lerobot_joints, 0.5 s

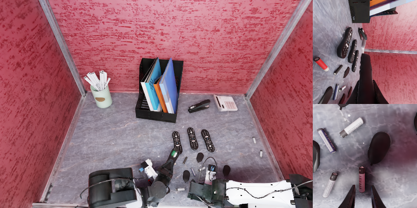R joints 75 72 30 -47 21 87, 106 -166 27, 36 -10 -93, -22 -98 2, 25. L joints -76 103 18 74 -48 -99, 203 1 109, 87 -47 -13, 11 -6 99, 20. Camera -111 81 910, 65 -1 -76, -1 -100 1
{"right_j1.pos": 74.8, "right_j2.pos": 72.5, "right_j3.pos": 29.8, "right_j4.pos": -47.0, "right_j5.pos": 21.3, "right_j6.pos": 86.8, "right_grip.pos": 26, "left_j1.pos": -76.3, "left_j2.pos": 103.4, "left_j3.pos": 18.0, "left_j4.pos": 73.9, "left_j5.pos": -47.6, "left_j6.pos": -99.0, "left_grip.pos": 21}

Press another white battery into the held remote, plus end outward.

{"right_j1.pos": 74.6, "right_j2.pos": 73.3, "right_j3.pos": 27.5, "right_j4.pos": -42.5, "right_j5.pos": 20.8, "right_j6.pos": 86.1, "right_grip.pos": 21, "left_j1.pos": -76.3, "left_j2.pos": 103.5, "left_j3.pos": 18.1, "left_j4.pos": 74.0, "left_j5.pos": -47.6, "left_j6.pos": -98.9, "left_grip.pos": 0}
